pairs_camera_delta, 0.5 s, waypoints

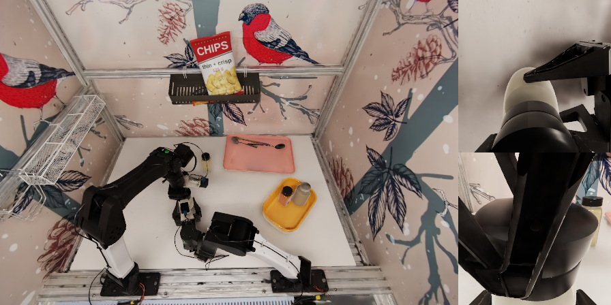R -189 216 900, -24 -75 62, 97 -16 19, 62. L -192 172 858, 5 63 77, 4 77 -63, 55. Camera 883, -1 -65 -76

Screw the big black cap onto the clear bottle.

R: position x=-4 y=+2 z=-1 rotation rx=+1.0 ry=-0.6 rz=-2.6 grip=-14 | L: position x=+0 y=+1 z=+0 rotation rx=-0.1 ry=+1.0 rz=+1.2 grip=-5
